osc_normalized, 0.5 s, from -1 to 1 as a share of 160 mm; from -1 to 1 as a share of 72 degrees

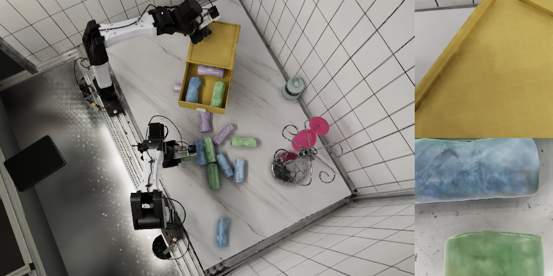R 166 -106 74, 39 -16 -91, -34 -94 2, 32. L 486 264 236, 69 -6 -73, -8 -100 0, 0. Camera 163 -364 1391, 10 20 -97, 89 -45 0

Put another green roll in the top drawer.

[0.309, 0.210, 0.583, 0.046, -0.008, 0.274, 0.69, 0.000, 0.000, 0.000, 0.000, 0.000, 0.000, 1.00]
